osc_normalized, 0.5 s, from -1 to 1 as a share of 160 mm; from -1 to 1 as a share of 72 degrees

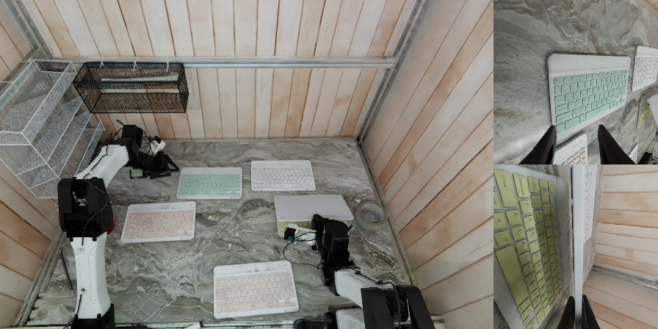R 317 -296 90, 90 0 -43, 43 1 90, 5. L 524 198 85, 24 -60 -77, -3 -79 61, 42. Camera -119 -60 908, 63 -2 -78, -2 -100 0

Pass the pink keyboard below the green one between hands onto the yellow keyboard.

[0.029, -0.029, -0.138, 0.000, 0.001, 0.006, 0.33, 0.000, 0.000, 0.000, 0.000, 0.000, 0.000, 0.10]
